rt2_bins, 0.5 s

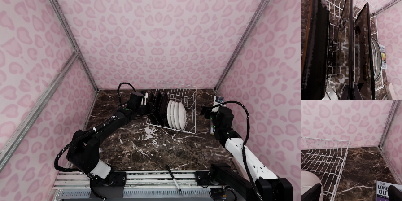R 358 -321 241, 95 -13 -29, -13 -99 2, 93. L 362 36 212, 47 -67 -57, -20 -72 67, 6. Camera -115 55 876, 64 0 -77, -1 -100 -1

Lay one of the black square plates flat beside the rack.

0 128 128 128 128 128 128 0 127 135 169 129 129 128 255
